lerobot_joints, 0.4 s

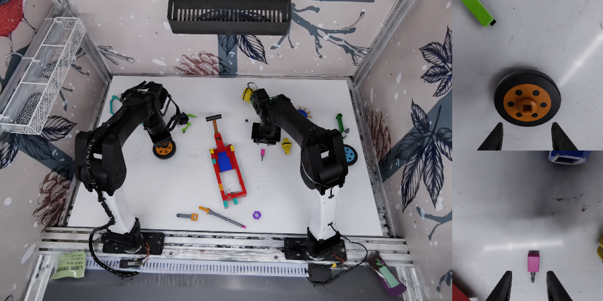R joints 25 121 96 -64 2 30, 374 -139 51, 4 0 -100, -11 -99 -1, 35. L joints -9 111 88 -66 1 50, 358 242 75, 1 0 -100, -86 -52 -1, 46. Camera -100 -22 908, 45 3 -89, 4 -100 -1
{"right_j1.pos": 24.6, "right_j2.pos": 120.6, "right_j3.pos": 96.3, "right_j4.pos": -64.3, "right_j5.pos": 1.5, "right_j6.pos": 29.9, "right_grip.pos": 38, "left_j1.pos": -9.4, "left_j2.pos": 111.0, "left_j3.pos": 88.1, "left_j4.pos": -66.4, "left_j5.pos": 1.2, "left_j6.pos": 49.6, "left_grip.pos": 49}

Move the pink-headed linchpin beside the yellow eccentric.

{"right_j1.pos": 24.3, "right_j2.pos": 120.5, "right_j3.pos": 97.1, "right_j4.pos": -67.6, "right_j5.pos": 1.1, "right_j6.pos": 30.4, "right_grip.pos": 37, "left_j1.pos": -9.4, "left_j2.pos": 111.0, "left_j3.pos": 88.1, "left_j4.pos": -66.4, "left_j5.pos": 1.2, "left_j6.pos": 49.6, "left_grip.pos": 50}
